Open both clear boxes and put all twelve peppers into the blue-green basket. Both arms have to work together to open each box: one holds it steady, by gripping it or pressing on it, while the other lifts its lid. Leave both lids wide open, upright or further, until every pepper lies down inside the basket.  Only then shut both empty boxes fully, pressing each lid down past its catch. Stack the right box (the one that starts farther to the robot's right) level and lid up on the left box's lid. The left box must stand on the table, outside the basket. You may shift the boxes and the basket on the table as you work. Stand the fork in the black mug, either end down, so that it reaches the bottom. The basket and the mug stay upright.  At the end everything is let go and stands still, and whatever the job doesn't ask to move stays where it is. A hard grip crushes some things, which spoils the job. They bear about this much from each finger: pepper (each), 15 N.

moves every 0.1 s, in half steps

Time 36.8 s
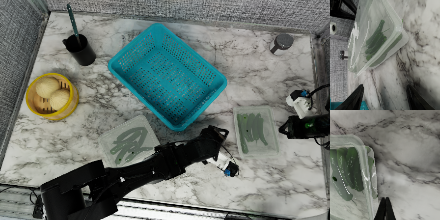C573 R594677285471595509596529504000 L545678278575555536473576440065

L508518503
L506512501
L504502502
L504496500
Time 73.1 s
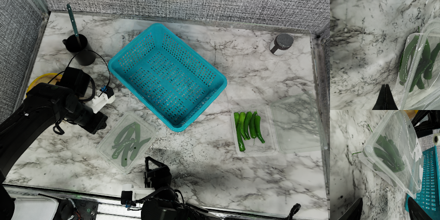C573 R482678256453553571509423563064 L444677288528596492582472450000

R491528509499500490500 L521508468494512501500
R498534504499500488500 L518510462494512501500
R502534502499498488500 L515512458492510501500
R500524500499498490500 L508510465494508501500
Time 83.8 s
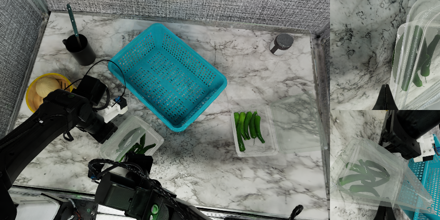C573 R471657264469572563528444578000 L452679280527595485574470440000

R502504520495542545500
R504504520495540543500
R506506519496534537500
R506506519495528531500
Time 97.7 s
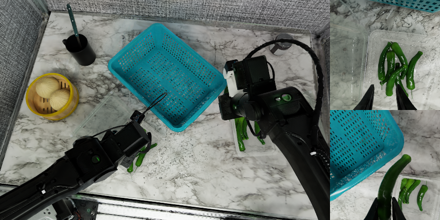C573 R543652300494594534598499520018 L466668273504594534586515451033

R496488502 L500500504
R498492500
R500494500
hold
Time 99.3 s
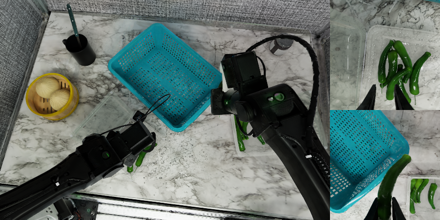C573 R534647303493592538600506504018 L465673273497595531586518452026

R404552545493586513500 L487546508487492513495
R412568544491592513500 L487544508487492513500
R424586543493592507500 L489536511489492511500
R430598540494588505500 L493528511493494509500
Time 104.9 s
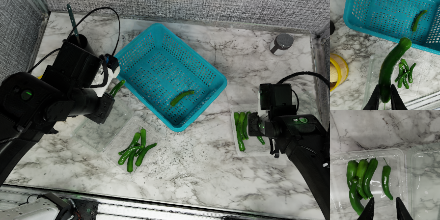C573 R574668289524593529597476497030 L457636295516594530588500452016

L500492498
L498494498
L498496500
hold
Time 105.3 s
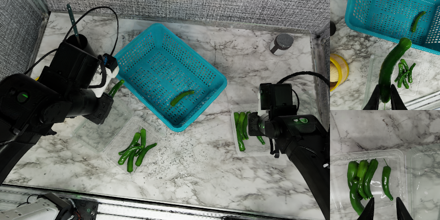C573 R574667289524593529597476497030 L457635295517594531588500452016

hold
hold
R496504504503516506495 L523494528509512495500
R491506511505532511495 L544484553521522490500
R488510519508542515495 L568484587529532489500
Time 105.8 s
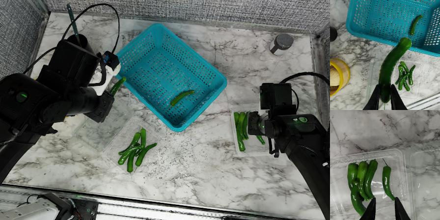C573 R574668290524593528597478489025 L459633298520591535585501448016

R483510526508544515495 L587490611531536488500
R477510529510542515495 L591518629525534493500
R473510529510542515500 L589538633522532496500
R473512527508538513500 L575566629512524499500
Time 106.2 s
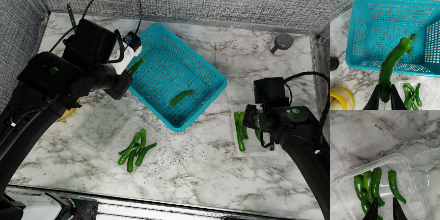C573 R571670294523593527594485469020 L471636316528587541577505436016

R475512527507532511500 L562586622504520502500
R482522518501524508500 L544610608496512502500
R491532511494516505500 L527626598491508505500
R499548506488512501500 L511640579485502508500
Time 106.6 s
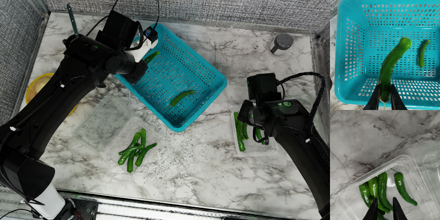C573 R569674296523594523590488458020 L477654331526590535573505432016

R502558502484508500500 L504644570481500508500
R504554500484506498500 L498634553481500506500
R506544499486504500500 L495622541483498506500
R504534504490504499500 L495600525486500504500
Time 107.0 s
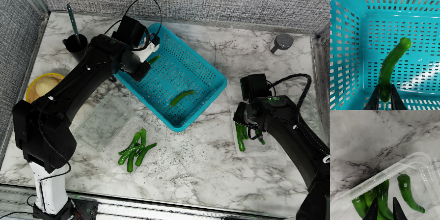C573 R570682295524596514589484458020 L475674338521594526574502433016

R505530506492504499500 L502584518488502503500
R506532503492504499500 L505572511490502501500
R508532501492504499500 L507568511490502501500
R504528500492504499500 L504554504492502501500
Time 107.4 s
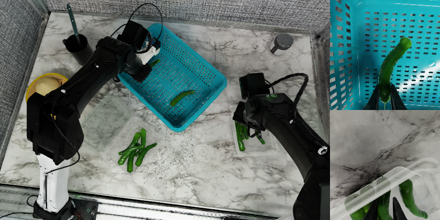C573 R571685296525596511589482458020 L476682340519595523574501433016

R502524498494502499500 L504540504494502499500
R500512500498502500495 L502528500496502498512
R500506502500502500495 L502526502496502498512
R500506500 L502526500496502498507
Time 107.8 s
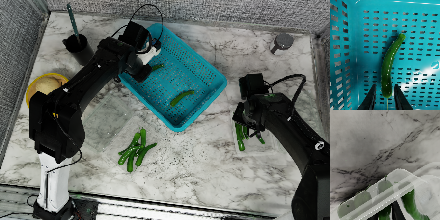C573 R571687295525596510589481457017 L476683340519595523574501433027

R500506498 L502526500
R502506498 L500526498
R502506498 L500522498
R500506498 L498512498
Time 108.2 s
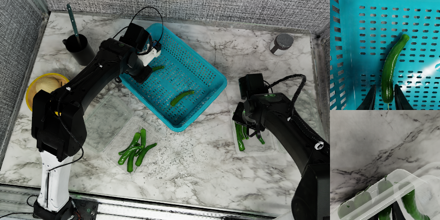C573 R571687296525596510588482457017 L476686340520596521574499432027

R500504498 L500504498
R500504498
R502504498
R502504498
R502504498
R500504498
R500504498
hold
R498490500502500500500 L498478498502498500500
R496474502506498499500 L496454500508496497500
R491450505514496500500 L497408492515494492500
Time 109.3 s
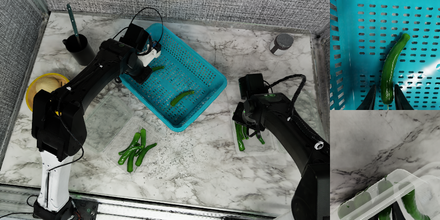C573 R571687296525596510588482457017 L476686340520596520574499432027

R485424508522496502500 L500364484523492489500
R479400508530492503500 L507314473534488482500
R475388507533490504500 L512290464542484479500
R470396497527484505500 L509306437540478475506
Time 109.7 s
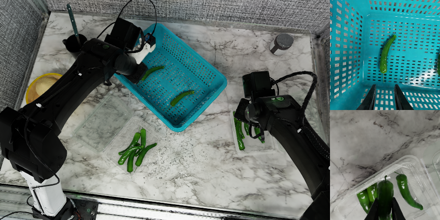C573 R569675298523595523589489457017 L475664334525591533577502436029

R467408492519478506500 L513330416537476474506
R452420487511468507500 L506372391529472471500
R440424489507460507500 L499398381527468469500
R427424496505454508500 L492442372521466468500
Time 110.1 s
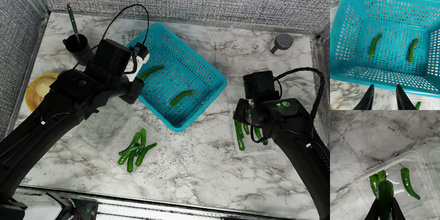C573 R562667296517594528594492468017 L475648313532584545583499444033

R420422503505450509500 L488474371517464468500
R418422507505450509500 L484520379507468473500
R418426505505450508500 L481550387502470478500
R426434504505456508500 L482568409496476486500
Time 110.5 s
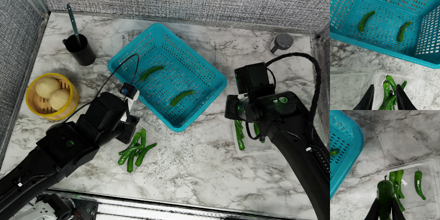C573 R551658299507594532599497489017 L471657288533582546588491453033

R434444501505460506500 L485576423495482492500
R450458500504470504500 L493554456498488496500
R462464500504476504500 L499538476500492500500
R474470499504484504500 L506506499506492497500
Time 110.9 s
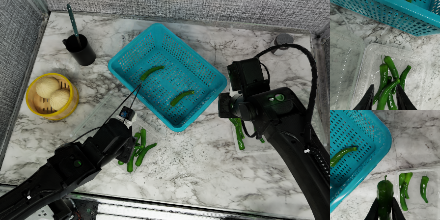C573 R544654300501594533600498501017 L469670277530586541589489457033

R482474500504488504500 L509492507510494497500
R486476498504490502500 L505488509508494497500
R486478498504492502500 L503490510508496497500
R488478499506492501500 L501490510506496499500
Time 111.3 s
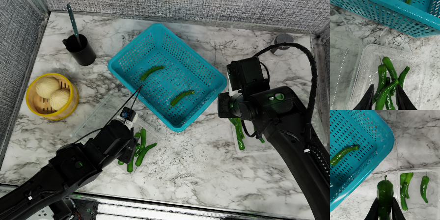C573 R544654300500594533600499503017 L470670277530586542590489457033

R488476501506492503500 L501490508506496499500
R490478501506494503500 L501490506506496499500
R494480501506496503500 L503492506
R496482498 L502492504
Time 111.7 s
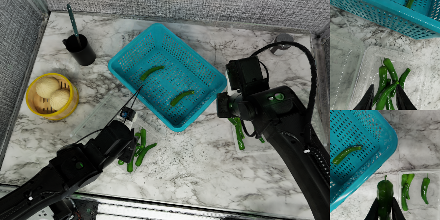C573 R543653300499594534600499505017 L470670278529585544590490458033

R498484498 L500494504
R500488500 L500494502
R500494500 L502494500
L502496500
